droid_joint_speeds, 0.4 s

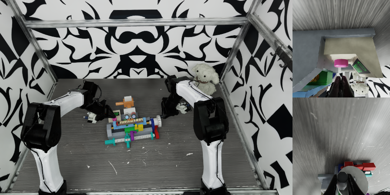R joints 15 123 101 -67 -16 97, 396 -151 78, -5 27 -96, -99 -15 1, 16. L joints -9 116 82 -40 38 -112, 398 126 75, 7 -63 -77, 99 10 0, 0. Camera -130 -47 861, 64 -1 -77, -1 -100 0

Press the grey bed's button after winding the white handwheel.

[0.00, 0.03, -0.05, 0.08, 0.00, 0.00, 0.88, 0.00, 0.00, 0.00, 0.00, 0.00, 0.00, 1.00]
